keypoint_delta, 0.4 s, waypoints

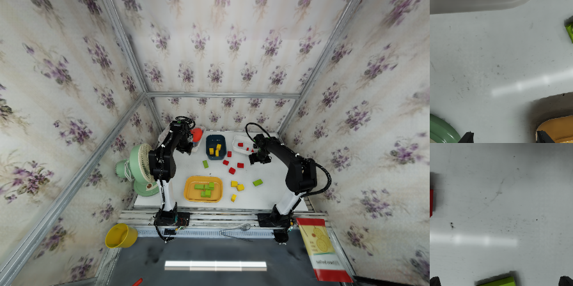R 313 753 480, 5 100 8, 99 -6 10, 81. L -187 699 523, 1 100 -1, 96 -1 -28, 43. Camera 854, 1 75 66, 100 -2 0

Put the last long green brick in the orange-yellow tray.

R511521406494496449488506511 L500500500496500501505500499
